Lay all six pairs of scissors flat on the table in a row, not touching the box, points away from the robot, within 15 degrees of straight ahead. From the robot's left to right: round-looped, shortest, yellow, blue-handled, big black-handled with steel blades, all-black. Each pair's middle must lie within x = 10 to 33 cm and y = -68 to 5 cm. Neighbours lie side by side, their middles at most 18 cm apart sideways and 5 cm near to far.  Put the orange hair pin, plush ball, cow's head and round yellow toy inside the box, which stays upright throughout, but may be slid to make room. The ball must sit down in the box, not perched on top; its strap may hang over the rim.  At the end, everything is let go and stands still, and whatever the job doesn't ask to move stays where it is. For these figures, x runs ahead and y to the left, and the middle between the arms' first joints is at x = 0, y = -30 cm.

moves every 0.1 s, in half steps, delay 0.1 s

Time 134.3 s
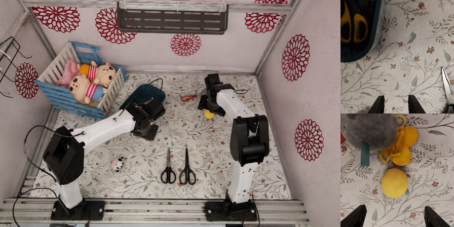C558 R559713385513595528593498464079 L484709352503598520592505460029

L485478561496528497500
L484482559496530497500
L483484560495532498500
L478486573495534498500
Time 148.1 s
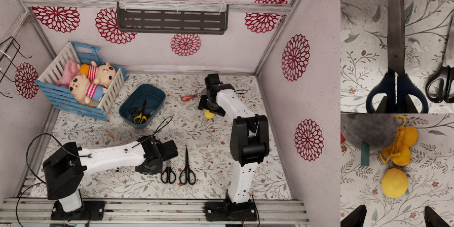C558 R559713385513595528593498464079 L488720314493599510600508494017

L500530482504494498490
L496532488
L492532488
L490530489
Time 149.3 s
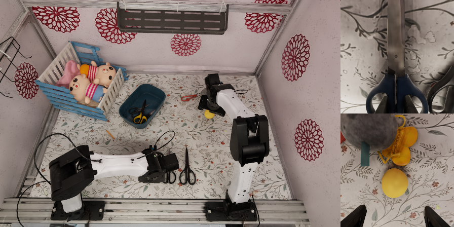C558 R559713385513595528593498464079 L491730310497599512600504497017

L481504498499500507490
L479504499500500509490
L479504497500500509490
L479504497500500509490
L481502498499500507490
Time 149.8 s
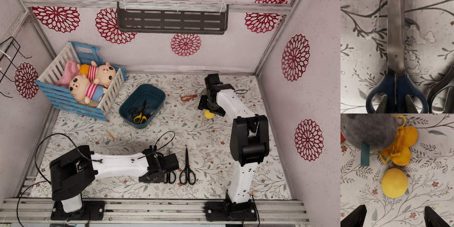C558 R559713385513595528593498464079 L490730310496599511600504497017

L487500500
L492498502
L495498503
L497498504
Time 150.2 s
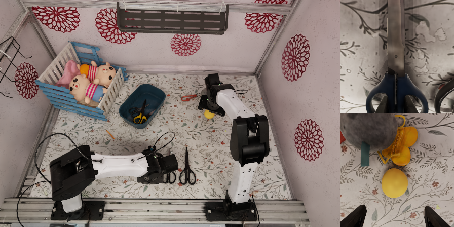C558 R559713385513595528593498464079 L489730310494599511600507497017

hold
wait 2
L503498501502500499514
L502498499502500499511
L503498501502500499510
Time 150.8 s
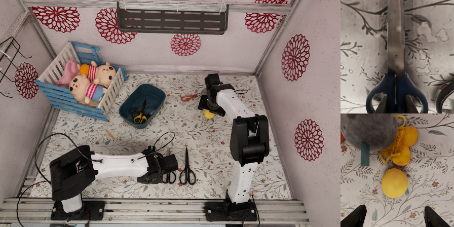C558 R559713385513595528593498464079 L488730310493599512600507497028

L501500502
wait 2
L504478500503500492500
L505458502505500484500
L508430507509500473500
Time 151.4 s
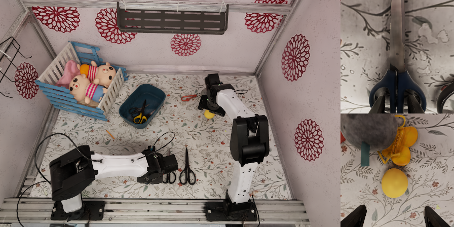C558 R559713385513595528593498464079 L488729310494599512600506497027

L512410512512500465500
L505422538506502472500
L495444563500506487500
L486464580494508496500
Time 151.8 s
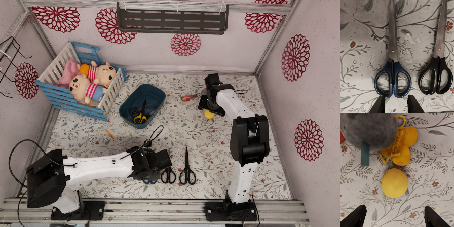C558 R559713385513595528593498464079 L488717315508598518600492498027

L500474554493512499500
L502478550493516499500
L498482555489518501500
L495480572488518499500
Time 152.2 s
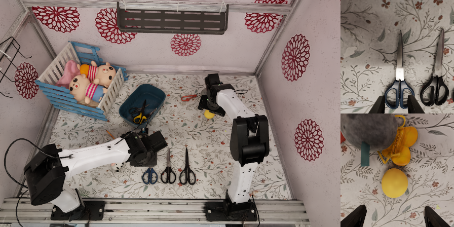C558 R559713385513595528593498464079 L485713325507599515600494496027

L499482561490514498500
L499480556490518498500
L498480559489520501500
L496476573488520499500
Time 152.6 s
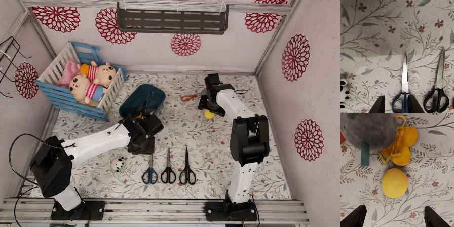C558 R559713385513595528593498464079 L483711336506599511600495492027

L496482560490514498500
L494484556490516498500
L493484557488518499500
L494482574488518499500
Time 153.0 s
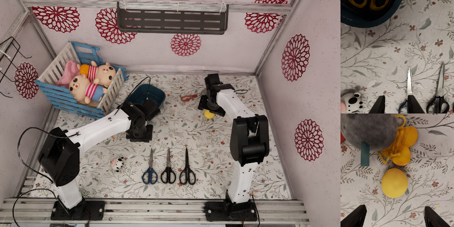C558 R559713385513595528593498464079 L481708347505600508599496488027

L493486559490514498500
L492492555489516501500
L490494556488516499500
L492492573488516499500
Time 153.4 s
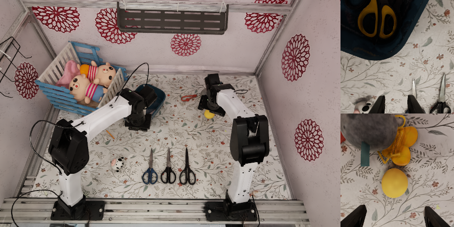C558 R559713385513595528593498464079 L479706358504600504599497483027

L485502574488514499500
L486510563488514499500
L491516545488514499500
L496514533490512498500
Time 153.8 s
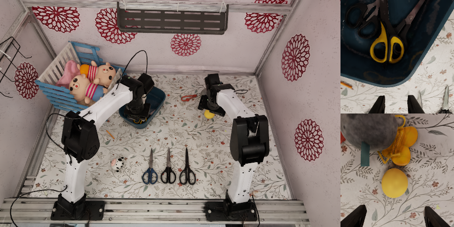C558 R559713385513595528593498464079 L476707371502600501598498480027

L500510522492510497500
L502510517494508496500
L503514516494506496500
L504516518495506494500
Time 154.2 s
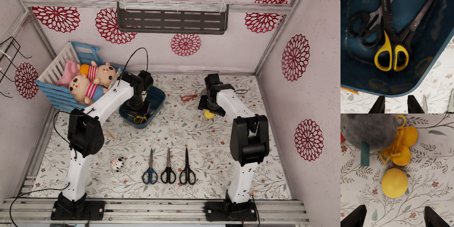C558 R559713385513595528593498464079 L475709374501600499597499477027

L504518518495504494500
L503516516495504494500
L504514518497504495500
L507514519497504495500
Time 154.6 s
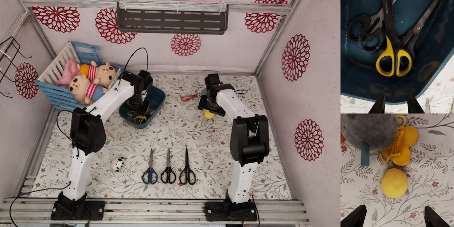C558 R559713385513595528593498464079 L474711376500600497597499476027

L507512514497504495500
L508508512497502495500
L505504506497502495500
L505502506497502495500
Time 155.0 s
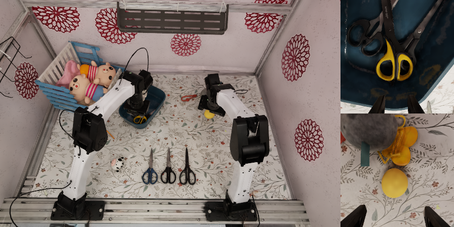C558 R559713385513595528593498464079 L474712376500600497597499475027

L505504506497502495500
L506504508499500494500
L505504506499500494500
L505504502
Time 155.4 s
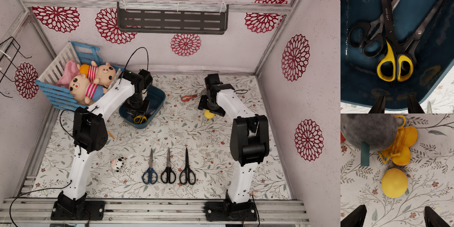C558 R559713385513595528593498464079 L474712377501600496597498474027

L505502502
L505502502
L504502503
L504502503
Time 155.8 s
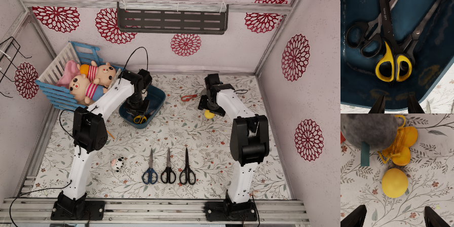C558 R559713385513595528593498464079 L475712377503600496597496474027

hold
hold
hold
hold
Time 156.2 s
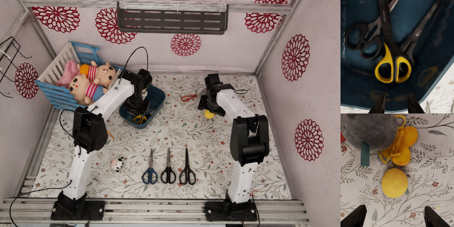C558 R559713385513595528593498464079 L475712378503600496597496474027

L500520500
L498540501
L498554501
L497552504
L500540509
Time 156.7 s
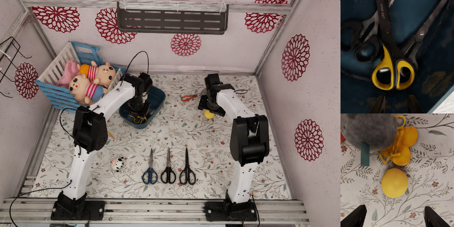C558 R559713385513595528593498464079 L474719377502600495597497474027

L500526509
L499522507
L498520505
L496524502
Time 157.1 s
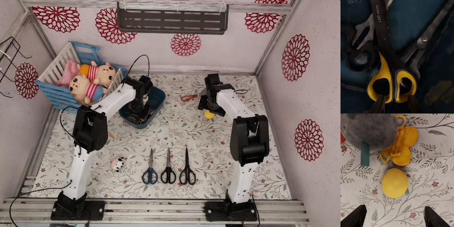C558 R559713385513595528593498464079 L475723378503600496596496474027

L496518500
L496518500
L496518500
L496522500
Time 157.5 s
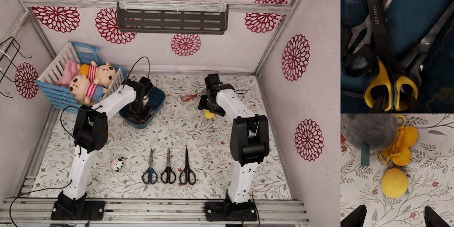C558 R559713385513595528593498464079 L475725378503600497596496474027

L495522498
L495516498
L495510498
L495506498
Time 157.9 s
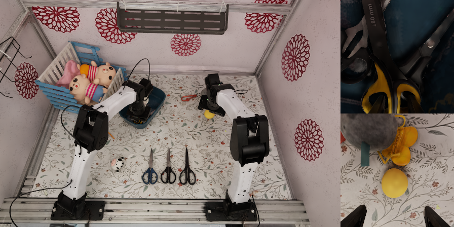C558 R559713385513595528593498464079 L475727378504600497596496474027

L494504496
L494504496
L494504496
L494504496
L496502497
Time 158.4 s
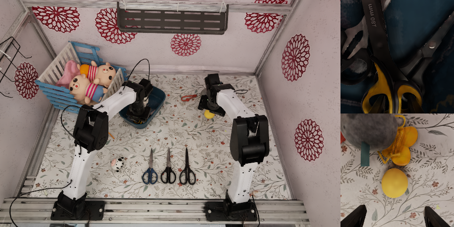C558 R559713385513595528593498464079 L475728378503600496597496474027

hold
hold
hold
L499500498498500501472
L499500498498500501472
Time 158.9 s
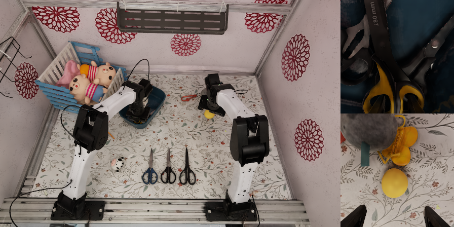C558 R559713385513595528593498464079 L475728378503600496597496474016

L499500498498500501484
L499500498498500501485
L499500498498500501485
hold
L501484502502500499490
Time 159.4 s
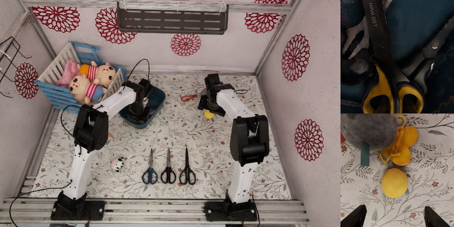C558 R559713385513595528593498464079 L475728378503600496597496474015

L503468505505500497490
L503446510513500494490
L504422513518500491490
L506392517525500488490
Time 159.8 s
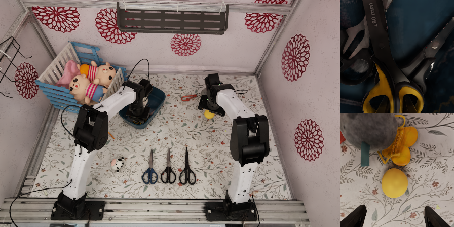C558 R559713385513595528593498464079 L474727378503600496597496474015

L507364519532500484490
L508362521534500483490
L507378519531500485490
L504418513522500489490
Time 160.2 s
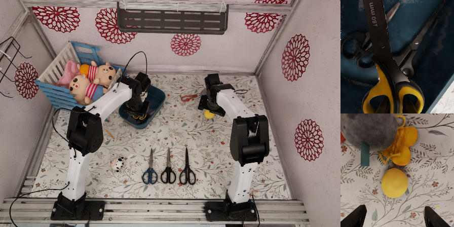C558 R559713385513595528593498464079 L475712379508599506596493474015

L504448512514500493490
L504458512513500494490
L504458513514500493490
L505458515514500493490
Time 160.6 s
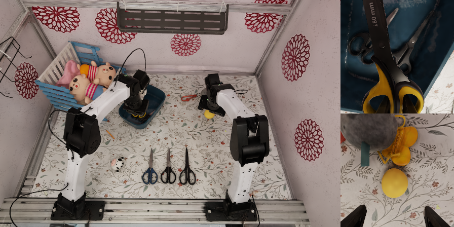C558 R559713385513595528593498464079 L475711379508599506596493474015

L505458515514500493490
L505458515514500493490
L505462515514500493490
L504476512509500496490
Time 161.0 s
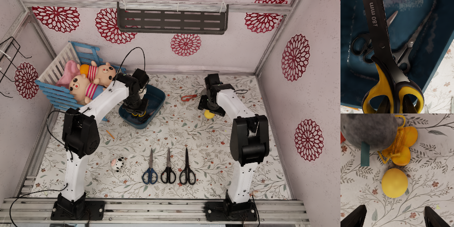C558 R559713385513595528593498464079 L475707379510599510596493473015

L504492509
L502506504
L501510502
L501510502
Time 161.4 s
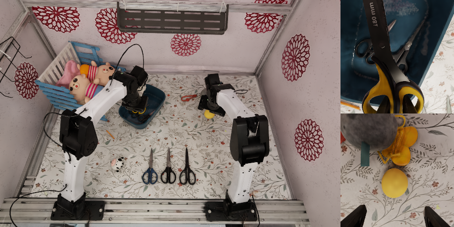C558 R559713385513595528593498464079 L476704380512598513596492473015

L501510502
L500510500
L500510500
L499512498
L499512498
L499510498
L499510498
L500506500
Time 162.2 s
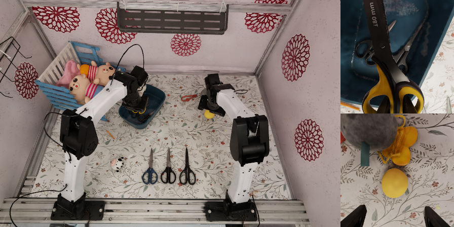C558 R559713385513595528593498464079 L476705380512599512596492473015

hold
hold
hold
hold
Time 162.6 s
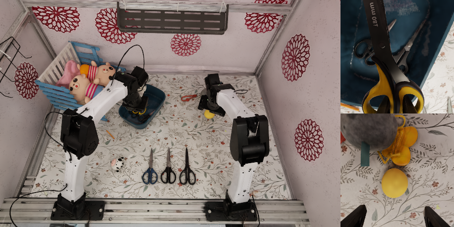C558 R559713385513595528593498464079 L476706380511599512596492473015

hold
L498498487
L498500474500498500490
L495502445498496501490
L494492420499494503490
L499472429504492500490
L505464428508492498490
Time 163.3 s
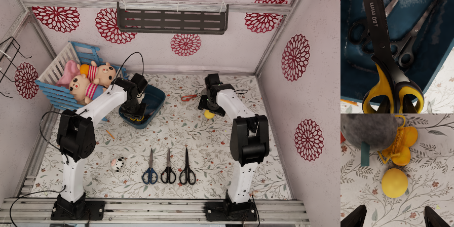C558 R559713385513595528593498464079 L473710371508600506596494474015

L501472426508490498490
L493486414503490501490
L494488407501488502490
L495486409503488501490
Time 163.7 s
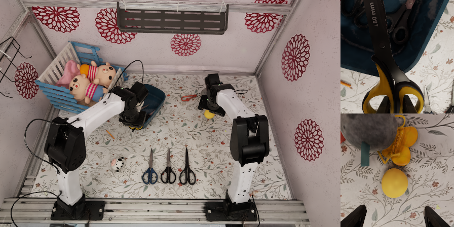C558 R559713385513595528593498464079 L473708358507600507597495476015

L495488409503488501490
L493488408503488501490
L491492409501486502490
L488494408501486502490
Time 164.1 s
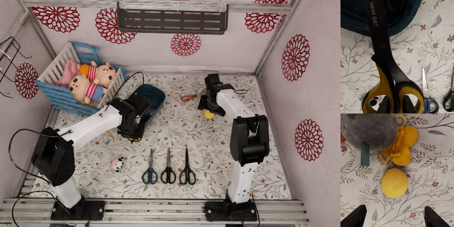C558 R559713385513595528593498464079 L473708344506600507597496478015

L488500408500486504490
L485504407500484504490
L485508407500484504490
L483520410500486504490
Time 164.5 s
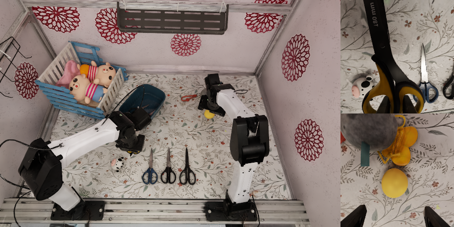C558 R559713385513595528593498464079 L472709330504600505598497481015

L484530414502486504490
L484536419501488502490
L486550431503488501490
L488554448504488500490
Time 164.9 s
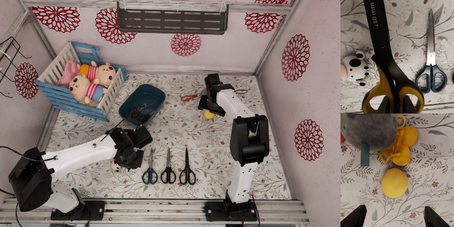C558 R559713385513595528593498464079 L471715316501600504598499482014

L491554464505490497490
L495542476505490497490
L497534484507492496490
L498528487505494497490
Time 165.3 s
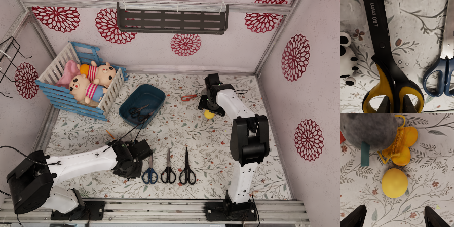C558 R559713385513595528593498464079 L470723311501600504599499485014

L494528487504494500490
L492526488504496500490
L488520490
L486522489
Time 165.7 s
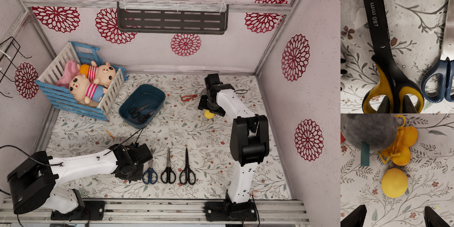C558 R559713385513595528593498464079 L471726310504600505599497485014

L487522491502496504490
L487526491500496504490
L484528490501496506490
L484522490501496506490
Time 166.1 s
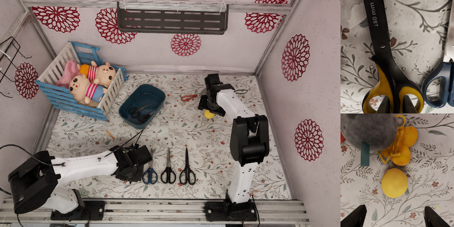C558 R559713385513595528593498464079 L471728310504600506599497486014

L484516490500496504490
L485510492
L482510491
L481510489501498506490
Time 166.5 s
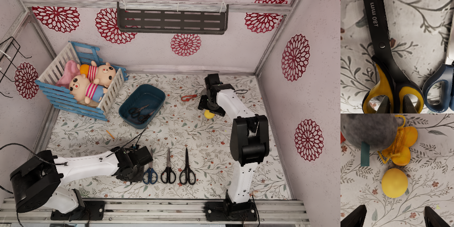C558 R559713385513595528593498464079 L472729310505600506599496486014

L479510490499498507490
L485508492501498506490
L491502495
L494500496
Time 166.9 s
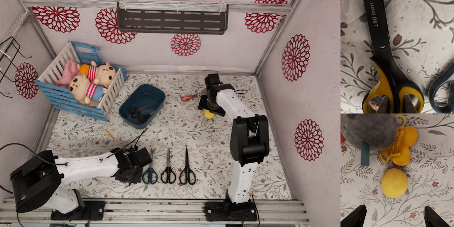C558 R559713385513595528593498464079 L470730309502600506599499487014

L495500498
L496498500
L497498499
hold
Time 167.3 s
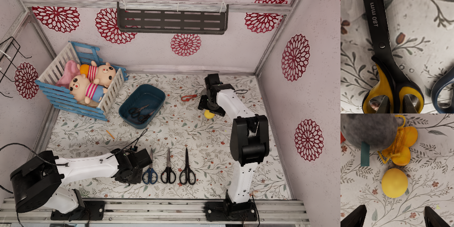C558 R559713385513595528593498464079 L469731309501600506599499487014

hold
hold
hold
hold
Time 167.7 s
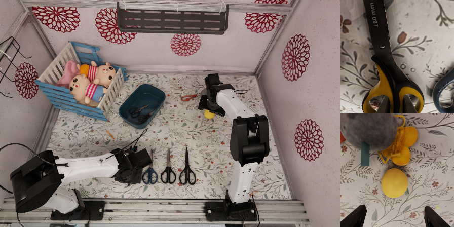C558 R559713385513595528593498464079 L469731309501600506599500487014

L503498501499500498515
L500498500499500498515
L500500500499500498513
L500500500
hold
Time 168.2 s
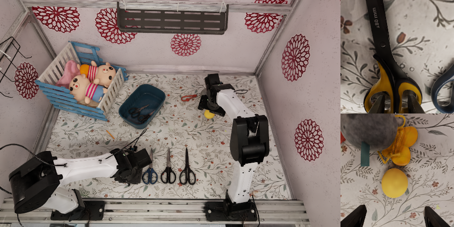C558 R559713385513595528593498464079 L469730309502600507599499487028

hold
L502488499502500495500
L504474500507500488500
L505448502514500473500
L506430504519500466500
L502428537515510472500
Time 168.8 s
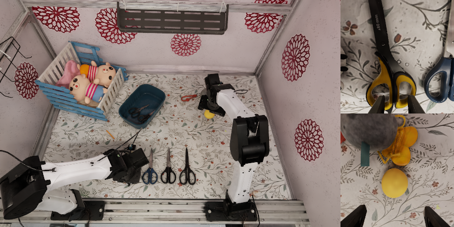C558 R559713385513595528593498464079 L470722309513598513598488487028

L501434566512518483500
L495456585504526498500
L503464588502534504500
L508472583499540507500
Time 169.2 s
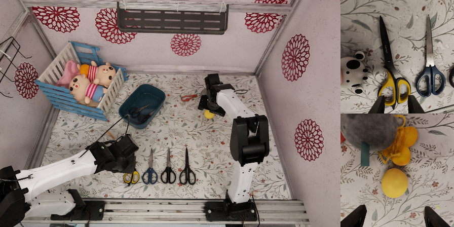C558 R559713385513595528593498464079 L468714321519597517597484482028

L507482559499534507500
L505480560499534507500
L503478565497534508500
L501476584497534508500
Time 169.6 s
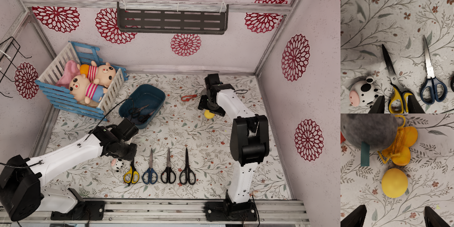C558 R559713385513595528593498464079 L468711331516598513595489470028

L503482565498530505500
L501484562498530505500
L498486563497532508500
L499482583497532508500
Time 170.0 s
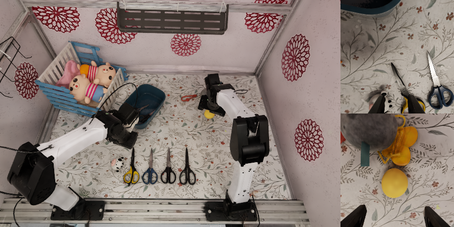C558 R559713385513595528593498464079 L467708342513599511591493459028

L501488566498528505500
L499490565496528506500
L497494566495530509500
L495494585496532511500
